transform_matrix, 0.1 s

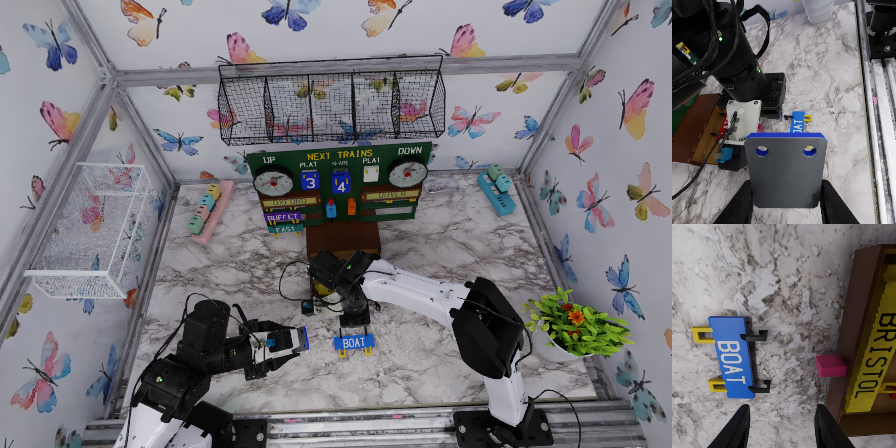R 245 5 77, 8 0 -100, 100 4 8, 46. L 142 134 211, 30 -79 -53, -95 -18 -27, 43. Camera -89 36 945, 57 0 -82, -3 -100 -2
right matrix: -0.041 0.996 0.076 0.245 0.999 0.041 0.004 0.005 0.001 0.076 -0.997 0.077; gripper: 0.046
left matrix: -0.120 -0.945 0.304 0.142 -0.587 -0.179 -0.789 0.134 0.800 -0.273 -0.534 0.211; gripper: 0.043

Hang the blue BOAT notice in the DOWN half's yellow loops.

right matrix: -0.028 0.997 0.076 0.219 1.000 0.028 0.003 0.006 0.001 0.076 -0.997 0.077; gripper: 0.048
left matrix: -0.121 -0.945 0.305 0.142 -0.587 -0.180 -0.789 0.134 0.801 -0.274 -0.533 0.211; gripper: 0.032
